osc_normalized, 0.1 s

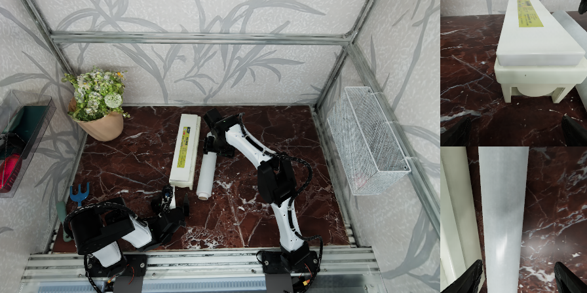R 407 -48 93, 16 13 -98, -11 -98 -15, 78. L 246 125 38, 92 -6 -38, -7 -100 0, 95. Camera -136 -26 991, 54 -3 -84, -2 -100 3

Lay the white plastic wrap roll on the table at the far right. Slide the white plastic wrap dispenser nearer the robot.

[-0.001, 0.015, -0.001, 0.004, 0.024, -0.007, -0.64, -0.001, -0.019, -0.011, 0.005, -0.004, -0.008, -1.00]
